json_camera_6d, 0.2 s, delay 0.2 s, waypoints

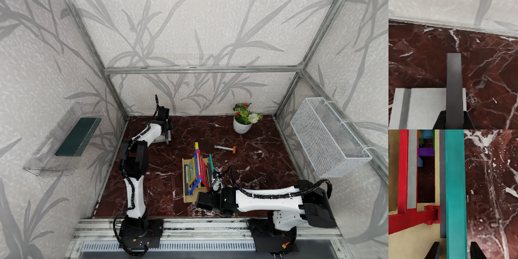R 100 316 767, -4 17 98, 100 -4 5, 30. L -191 -28 1034, -10 -6 99, 99 -13 9, 15. Camera 888, -1 -64 -77
{"right": {"position": [0.100, 0.316, 0.767], "rotation": [-0.045, -0.984, 0.171, 0.998, -0.037, 0.049], "gripper": 0.030}, "left": {"position": [-0.191, -0.028, 1.034], "rotation": [-0.122, -0.990, -0.070, 0.988, -0.128, 0.091], "gripper": 0.015}}

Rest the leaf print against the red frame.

{"right": {"position": [0.102, 0.313, 0.749], "rotation": [-0.066, -0.982, 0.175, 0.997, -0.058, 0.050], "gripper": 0.031}, "left": {"position": [-0.136, -0.062, 0.957], "rotation": [-0.344, -0.929, -0.135, 0.938, -0.333, -0.101], "gripper": 0.000}}
